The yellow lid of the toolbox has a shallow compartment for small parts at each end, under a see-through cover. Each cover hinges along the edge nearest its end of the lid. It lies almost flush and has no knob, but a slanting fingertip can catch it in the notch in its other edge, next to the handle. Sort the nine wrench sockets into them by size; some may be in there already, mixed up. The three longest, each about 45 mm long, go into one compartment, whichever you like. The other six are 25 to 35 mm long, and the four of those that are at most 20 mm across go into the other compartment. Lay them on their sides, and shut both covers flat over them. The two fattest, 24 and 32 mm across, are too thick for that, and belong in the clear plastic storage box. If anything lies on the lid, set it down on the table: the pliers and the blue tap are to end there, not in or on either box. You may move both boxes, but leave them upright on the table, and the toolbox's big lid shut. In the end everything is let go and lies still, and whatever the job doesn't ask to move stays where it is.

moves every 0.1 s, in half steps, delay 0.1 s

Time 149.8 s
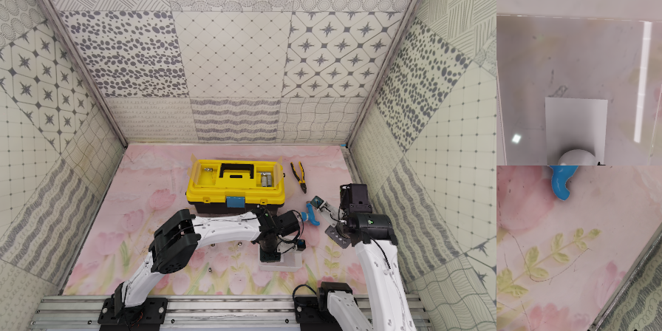C550 R575673334520589542567457560054 L524715327518598499497500400023

L502496500
hold
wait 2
L498500500500502502514
L498498500500502502513
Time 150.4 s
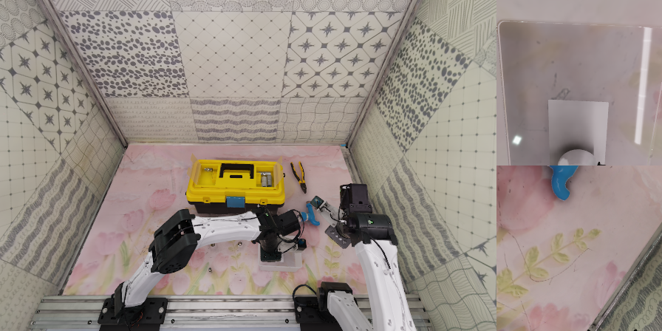C550 R575673334520589542567457560054 L524714327519598499497500400023

L498498500500502502512
L496502498
L494504497
L494504497
